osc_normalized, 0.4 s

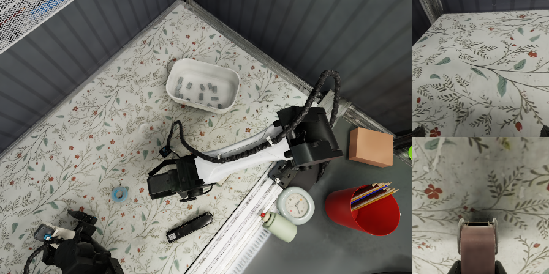R 224 -27 40, 15 -2 -99, -11 -99 0, 21. L 406 327 62, 88 27 -39, 23 -96 -16, 96. Camera 139 -8 760, 18 -21 -96, -76 -65 0

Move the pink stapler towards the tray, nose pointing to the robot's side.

[0.006, 0.002, -0.044, 0.001, 0.009, 0.001, 0.68, 0.000, 0.000, 0.000, 0.000, 0.000, 0.000, -1.00]
